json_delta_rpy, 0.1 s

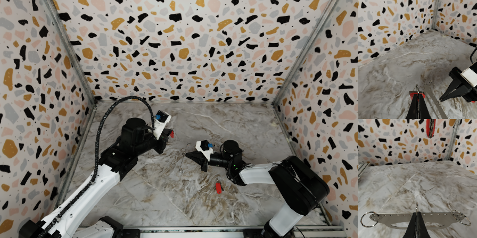R 292 12 143, 25 96 -15, 97 -25 1, 2. L 316 95 281, 67 -65 -37, -69 -72 1, 2. Camera -115 75 875, 64 -2 -77, -1 -100 2

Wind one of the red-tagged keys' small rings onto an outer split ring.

{"right": {"position": {"x": 5.6, "y": -2.1, "z": 9.4}, "rotation": {"roll": 2.9, "pitch": 0.4, "yaw": -3.3}, "grip": 0.00}, "left": {"grip": 0.00}}
